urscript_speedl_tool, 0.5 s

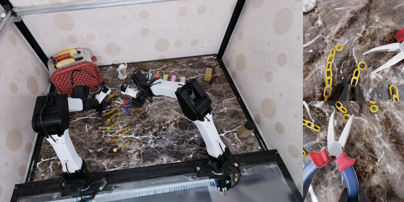R -120 832 567, -49 86 17, 31 -1 95, 13. L -272 845 577, 57 64 52, 67 1 -74, 8. Camera 859, -2 82 57, 100 2 0

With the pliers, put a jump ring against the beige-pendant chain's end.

speedl(in_tool([0.002, 0.000, -0.001, 0.01, 0.00, 0.00]), a=5) # right
rq_move(255) # right
speedl(in_tool([0.000, 0.000, 0.000, 0.00, 0.00, 0.00]), a=5) # left
rq_move(242) # left
